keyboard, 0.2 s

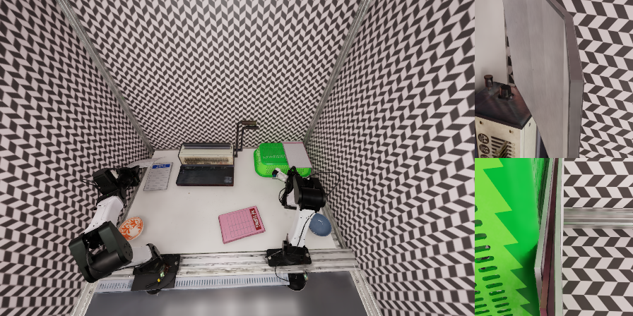R 336 771 581, 33 5 94, 0 -100 6, 2. L -515 647 495, 3 32 95, -8 -94 32, 2. Camera 883, 0 76 65, 100 0 0

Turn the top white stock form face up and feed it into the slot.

R> a1 x2 L> a10 f2 w28 x2
